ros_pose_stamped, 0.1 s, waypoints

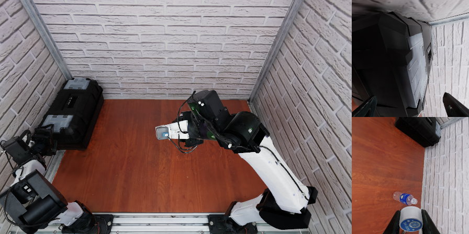R 216 -61 413, 51 56 -65, 74 11 67, 29. L 336 508 183, 93 6 -35, 36 -17 92, 92. Camera -131 -51 893, 63 -1 -78, 0 -100 2
right_pose: {position: {x: 0.2165, y: -0.0610, z: 0.4133}, orientation: {x: 0.524, y: 0.742, z: 0.414, w: 0.051}}
right_gripper: {position: 0.0290}
left_pose: {position: {x: 0.3361, y: 0.5084, z: 0.1833}, orientation: {x: 0.618, y: 0.543, z: 0.451, w: 0.346}}
left_gripper: {position: 0.0917}

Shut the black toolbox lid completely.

right_pose: {position: {x: 0.2165, y: -0.0610, z: 0.4133}, orientation: {x: 0.524, y: 0.745, z: 0.409, w: 0.048}}
right_gripper: {position: 0.0166}
left_pose: {position: {x: 0.2987, y: 0.4902, z: 0.1737}, orientation: {x: 0.625, y: 0.553, z: 0.430, w: 0.345}}
left_gripper: {position: 0.0924}
